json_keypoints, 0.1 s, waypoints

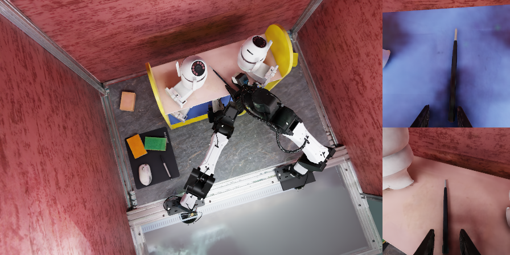R 432 -21 432, 82 37 -43, 42 -91 1, 27. L 429 29 159, 69 6 -72, 2 -100 -6, 28. Camera 186 209 1328, 14 -4 -99, -29 -96 0
{"right": {"points": [332.9, -65.9, 483.6, 421.9, 0.3, 432.1, 441.5, -42.2, 432.7]}, "left": {"points": [345.7, 21.4, 245.5, 429.4, 5.1, 157.6, 428.2, 53.0, 160.8]}}

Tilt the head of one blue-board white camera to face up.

{"right": {"points": [298.5, -81.8, 505.3, 386.6, -15.7, 452.1, 406.5, -58.9, 452.8]}, "left": {"points": [310.0, 33.6, 274.2, 397.0, 11.4, 191.1, 396.5, 59.2, 191.5]}}
